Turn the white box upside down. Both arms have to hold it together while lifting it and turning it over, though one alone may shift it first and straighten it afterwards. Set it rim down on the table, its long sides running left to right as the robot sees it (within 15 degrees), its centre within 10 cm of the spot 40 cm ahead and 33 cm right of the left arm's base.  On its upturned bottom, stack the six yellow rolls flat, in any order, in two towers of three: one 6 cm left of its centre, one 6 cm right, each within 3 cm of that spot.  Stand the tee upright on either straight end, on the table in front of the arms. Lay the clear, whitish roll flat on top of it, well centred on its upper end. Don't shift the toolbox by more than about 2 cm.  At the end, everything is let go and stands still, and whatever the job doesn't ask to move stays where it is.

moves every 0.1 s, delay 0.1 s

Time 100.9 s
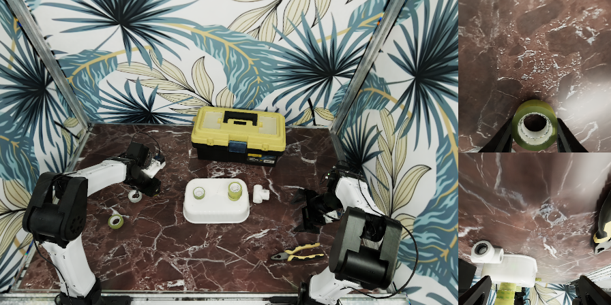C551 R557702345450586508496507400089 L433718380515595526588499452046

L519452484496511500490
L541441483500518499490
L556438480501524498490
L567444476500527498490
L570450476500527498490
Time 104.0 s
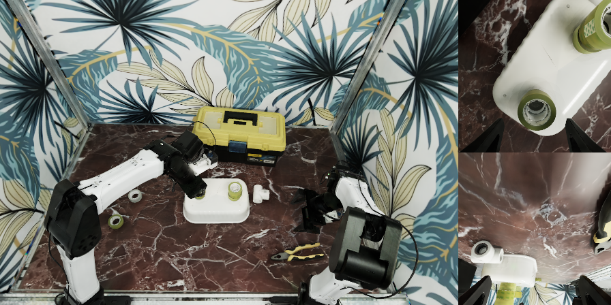C551 R557702345450586508496507400089 L477691368527595518560498420069

L416500480505468498500
L417504482506467498500
L420511484507470498500
L421516483506472499500
L423520482505476500500
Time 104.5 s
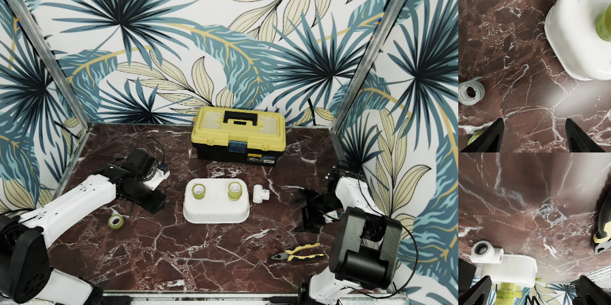C551 R557702345450586508496507400089 L440698355516595526588498452069

L425520482505480500500
L436519484504486501500
L445518485503492501500
L465514492504499500500
L478511497505504500500
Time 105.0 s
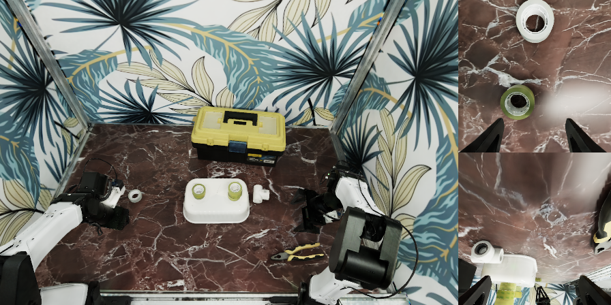C551 R557702345450586508496507400089 L409709344506596528598499482069

L492503503505506500500
L499496506506506500500
L502494506505505500500
L501494504504504500500
L501495502503503500500
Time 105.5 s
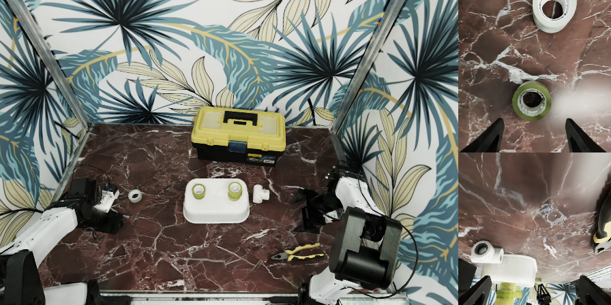C551 R557702345450586508496507400089 L406712344507595530598499480069

L501495502502503500500
L501496502
L501497501
L500497501
L500498501
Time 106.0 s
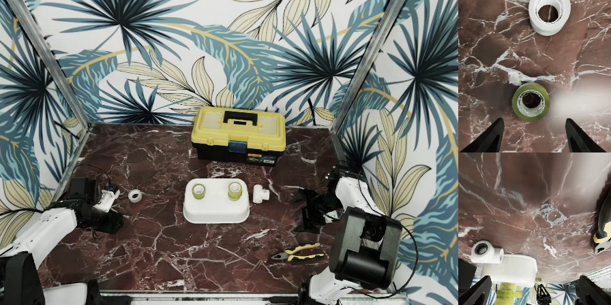C551 R557702345450586508496507400089 L406712344508595531597499478069

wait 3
L499508506
L498517512
L499521513
L500521511
L500513507
